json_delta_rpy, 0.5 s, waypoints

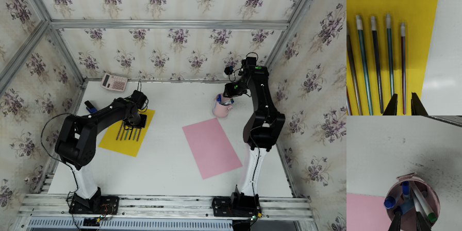R 506 -300 155, 34 27 -90, 37 -92 -14, 18. L 374 151 55, 24 -3 -97, -14 -99 0, 15. Camera -118 -30 868, 57 0 -82, 1 -100 1

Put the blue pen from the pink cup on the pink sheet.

{"right": {"position": {"x": 2.7, "y": 1.9, "z": -0.3}, "rotation": {"roll": 0.6, "pitch": -1.7, "yaw": 4.7}}, "left": {"position": {"x": -69.0, "y": 81.0, "z": 95.1}, "rotation": {"roll": -0.9, "pitch": -6.3, "yaw": 7.0}, "grip": 0.18}}
